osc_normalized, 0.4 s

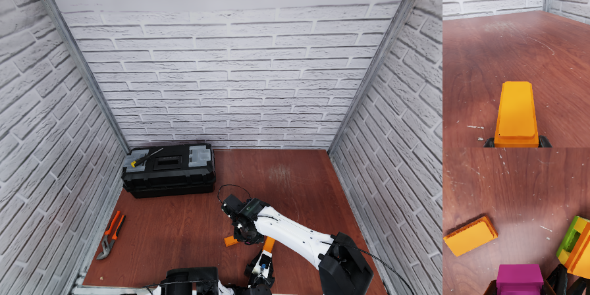R 243 -83 95, 13 -5 -99, -12 -99 3, 30. L 197 -150 32, 89 -40 -20, -41 -91 -2, 30. Camera -53 -12 891, 69 4 -72, 3 -100 -3

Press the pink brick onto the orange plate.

[-0.035, -0.305, -0.014, 0.007, -0.005, -0.242, 1.00, 0.000, 0.000, 0.000, 0.000, 0.000, 0.000, 1.00]
